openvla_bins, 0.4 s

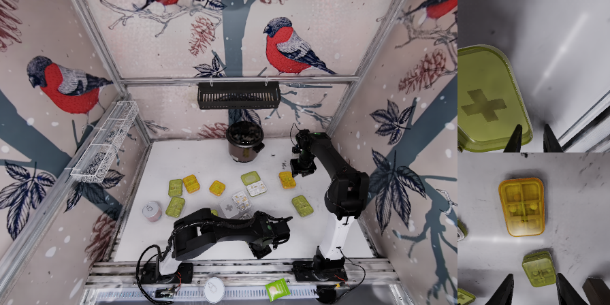R 337 109 903, 2 66 75, 100 -6 3, 42. L 114 410 795, 0 65 76, 45 67 -58, 19. Camera 887, -1 -65 -76

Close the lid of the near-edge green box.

128 128 128 128 128 128 117 128 125 126 130 130 127 1
